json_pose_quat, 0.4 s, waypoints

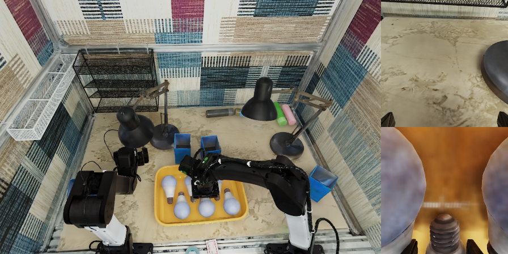R 204 18 34, 3 0 -100, 8 -100 0, 44. L 393 333 80, 90 17 -41, 18 -98 -2, 92. Camera -163 71 886, 65 0 -76, 1 -100 0
{"right": {"position": [0.204, 0.018, 0.034], "rotation": [0.002, -0.999, -0.038, -0.017], "gripper": 0.044}, "left": {"position": [0.393, 0.333, 0.080], "rotation": [0.057, -0.837, -0.071, -0.540], "gripper": 0.092}}

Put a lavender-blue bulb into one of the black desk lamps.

{"right": {"position": [0.206, 0.013, 0.026], "rotation": [-0.001, -0.999, -0.038, -0.014], "gripper": 0.014}}
